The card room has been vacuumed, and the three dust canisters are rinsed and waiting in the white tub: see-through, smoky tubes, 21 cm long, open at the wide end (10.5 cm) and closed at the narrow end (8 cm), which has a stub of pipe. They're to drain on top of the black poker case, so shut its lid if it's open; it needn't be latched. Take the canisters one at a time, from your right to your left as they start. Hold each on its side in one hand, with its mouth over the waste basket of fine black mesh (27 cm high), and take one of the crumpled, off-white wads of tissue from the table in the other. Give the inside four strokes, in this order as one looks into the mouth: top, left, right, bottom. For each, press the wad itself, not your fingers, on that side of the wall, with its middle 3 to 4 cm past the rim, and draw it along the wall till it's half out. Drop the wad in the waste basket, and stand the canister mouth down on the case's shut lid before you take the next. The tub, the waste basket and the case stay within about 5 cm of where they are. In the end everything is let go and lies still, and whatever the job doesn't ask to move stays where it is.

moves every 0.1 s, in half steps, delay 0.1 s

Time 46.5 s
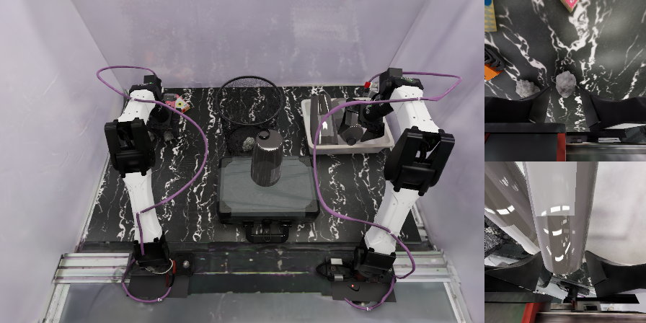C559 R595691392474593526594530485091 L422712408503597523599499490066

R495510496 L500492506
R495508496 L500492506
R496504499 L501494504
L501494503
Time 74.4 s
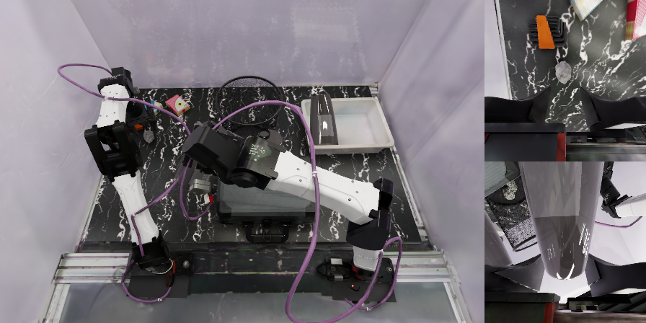C559 R480633351467560572411455496076 L403700405493597525594498535066

R575494440530510441490 L500492494
R584500444529512438490 L500490494
R584518450531512439490 L501492496
R581524459529510443490 L501498496
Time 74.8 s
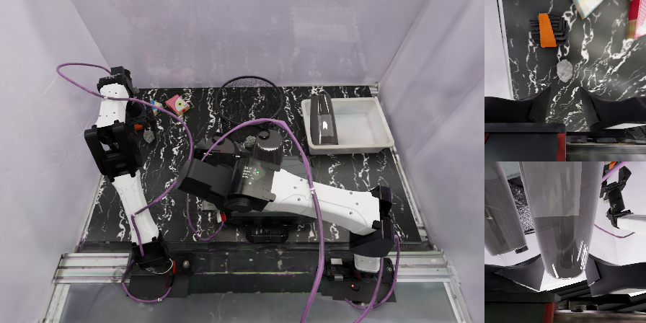C559 R486636341483559579402479494076 L403699405492597524593499536066

R570520470527508455490
R552512485522508470490 L501504498
R538504495519506483490 L500504500
R530502498516504491490 L499504502
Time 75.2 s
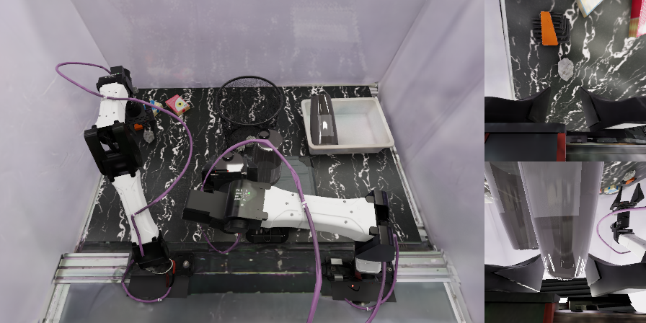C559 R492644338495555583400497496076 L403698404491597523593500536066

R526502499514502492490 L499504502
R518494498512502496490
R516492497511502498490
R514496497510502495490
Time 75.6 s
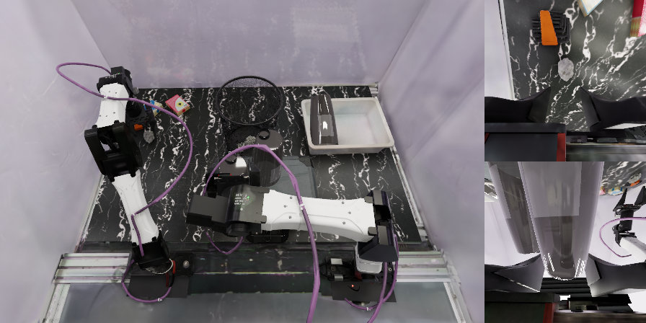C559 R493647338496554584400498497076 L403699404491597523593500536066

R512502496505498491490
R509506493500494489490
R509506493500494487490
R509506493500494487490
